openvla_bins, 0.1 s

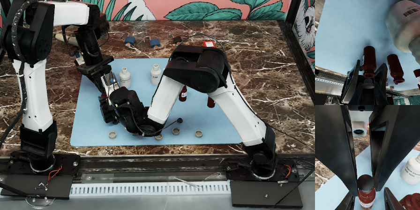R -162 -25 1159, -52 -41 75, 84 -39 37, 43. L -168 -56 1130, 25 85 46, 73 -47 50, 17. Camera 862, 0 -69 -72

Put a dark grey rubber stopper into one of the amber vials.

128 128 128 128 128 128 117 128 128 128 128 128 128 0
